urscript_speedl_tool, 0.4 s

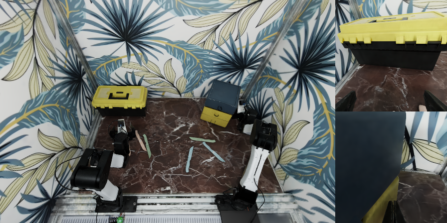R 497 849 713, -16 22 96, 99 -1 17, 2. L -264 779 494, -24 20 95, 97 11 23, 93. Camera 902, 1 78 62, 100 -1 0

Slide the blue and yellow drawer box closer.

speedl(in_tool([0.012, -0.115, 0.049, 0.32, -0.01, -0.05]), a=5) # right
rq_move(250) # right
speedl(in_tool([0.000, 0.000, 0.000, 0.00, 0.00, 0.00]), a=5) # left
rq_move(0) # left
